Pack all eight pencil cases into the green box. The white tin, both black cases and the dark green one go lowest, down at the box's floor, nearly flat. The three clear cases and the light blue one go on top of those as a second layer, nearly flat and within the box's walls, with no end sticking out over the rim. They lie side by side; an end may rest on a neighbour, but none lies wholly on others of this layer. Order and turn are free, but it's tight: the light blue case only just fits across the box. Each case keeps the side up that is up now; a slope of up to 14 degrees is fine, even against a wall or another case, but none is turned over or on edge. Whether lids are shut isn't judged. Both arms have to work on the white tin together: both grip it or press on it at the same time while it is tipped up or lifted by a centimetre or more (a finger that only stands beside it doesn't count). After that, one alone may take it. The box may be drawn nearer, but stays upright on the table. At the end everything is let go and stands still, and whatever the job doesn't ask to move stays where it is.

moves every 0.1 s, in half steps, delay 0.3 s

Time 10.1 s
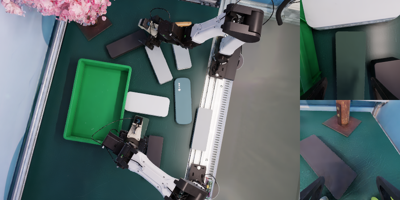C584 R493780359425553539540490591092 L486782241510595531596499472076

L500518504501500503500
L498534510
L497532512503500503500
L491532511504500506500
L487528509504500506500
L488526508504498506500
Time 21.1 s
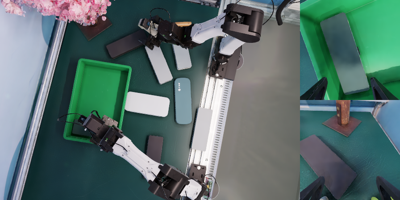C584 R493780359425553539540490591092 L449780248463593510551511585075

R506486430484480486500 L561478544524556511504
R502480409482478487500 L560480543524554511500
R506492421484482488500 L544480538520544509500
R514504423483486484480 L543482535519540507500
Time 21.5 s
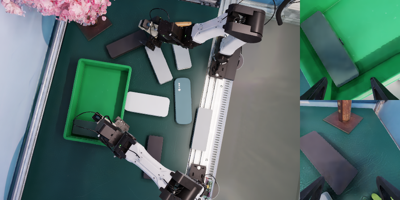C584 R494779355425557535536491593092 L460779250464590526570508571076

R516504422483488484480 L542482533519538507500
R512498413483486485488 L550486530520538505500
R510492412482488487478 L555486530518540504500
R512494413482490487479 L554486531521540503500
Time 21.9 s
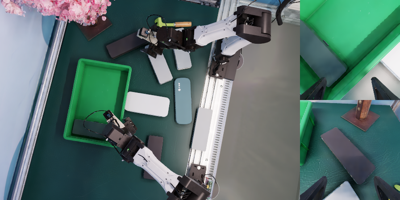C584 R495779342426564522525496597073 L467779253468587537582506557079

R513494409483488485488 L554486531521542503500
R516496408481490485478 L555488530519542502506
R515496410481490485478 L555486530519542502506
R515500410481490485488 L556486530520542500500
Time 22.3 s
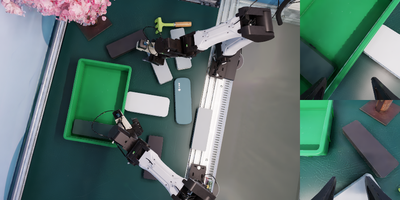C584 R495778327429570510516503599052 L474779254474585546590504543079

R517506411480490482479 L560488528522544499500
R516512413480490482479 L561490526522544499500
R515512423482492483489 L557490524521540498500
R514510432483492484490 L553488524521540498500
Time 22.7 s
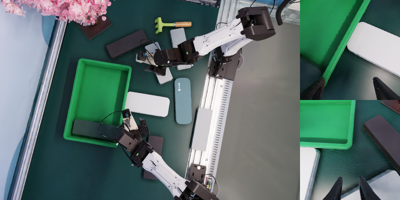C584 R497777311433575497508511599016 L482780256484582555597502525084

R512508441486494487491 L548488524519538498500
R510506450488494488500 L545488521519536498500
R510506459490496489500 L543492517517532497500
R507506470491496491500 L537494515513524495500
